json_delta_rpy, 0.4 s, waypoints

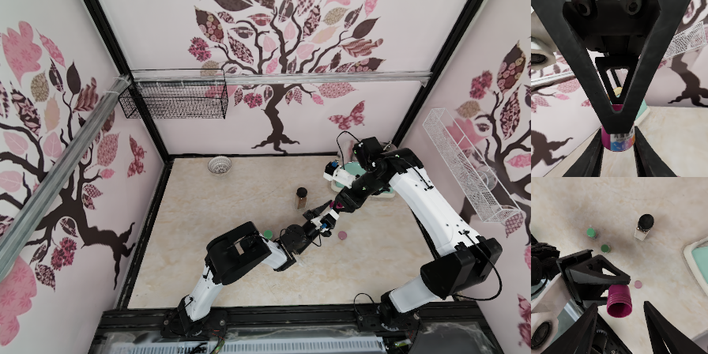R 288 -169 253, 14 35 -93, 74 -65 -14, 61. L 296 -154 213, 63 -74 24, -64 -67 -38, 32. Camera -125 74 890, 64 -1 -77, -2 -100 -1

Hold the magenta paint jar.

{"right": {"position": {"x": -5.0, "y": -10.0, "z": 30.9}, "rotation": {"roll": 0.2, "pitch": -0.2, "yaw": 0.3}, "grip": 0.68}, "left": {"position": {"x": -5.6, "y": 6.1, "z": 2.6}, "rotation": {"roll": -0.2, "pitch": -0.1, "yaw": 0.0}, "grip": 0.23}}
